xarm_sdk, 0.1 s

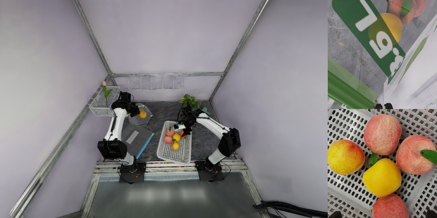R 240 -91 152, -13 41 -90, 96 28 -1, 85. L 378 271 267, 48 -25 -84, 85 34 39, 1. Camera -115 66 884, 64 -2 -77, -2 -100 0
right.set_servo_cartesian([240.0, -91.4, 152.4, -179.4, -25.5, 105.8])
right.set_gripper_position(798)
left.set_servo_cartesian([377.8, 270.7, 267.4, 155.1, 22.2, 101.8])
left.set_gripper_position(11)

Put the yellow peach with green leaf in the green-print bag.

right.set_servo_cartesian([237.7, -82.0, 115.1, -179.4, -25.5, 105.8])
right.set_gripper_position(846)
left.set_servo_cartesian([377.9, 270.7, 267.2, 155.0, 22.3, 101.9])
left.set_gripper_position(0)
